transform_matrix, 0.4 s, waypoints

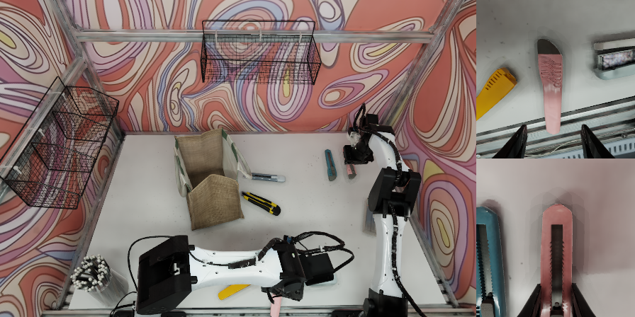R 566 -395 26, 28 1 -96, -1 -100 -1, 30. L 88 -59 84, 15 -7 -99, -24 -97 3, 53. Camera -117 60 888, 63 0 -77, 0 -100 0
right matrix: 0.961 -0.008 0.276 0.566 -0.010 -1.000 0.006 -0.395 0.276 -0.008 -0.961 0.026; gripper: 0.030
left matrix: 0.959 -0.241 0.151 0.088 -0.233 -0.970 -0.070 -0.059 0.164 0.032 -0.986 0.084; gripper: 0.053

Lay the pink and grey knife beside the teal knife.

right matrix: 0.957 -0.017 0.289 0.567 -0.017 -1.000 -0.002 -0.401 0.289 -0.003 -0.957 0.018; gripper: 0.000
left matrix: 0.957 -0.237 0.167 0.085 -0.236 -0.971 -0.026 -0.054 0.168 -0.015 -0.986 0.075; gripper: 0.054
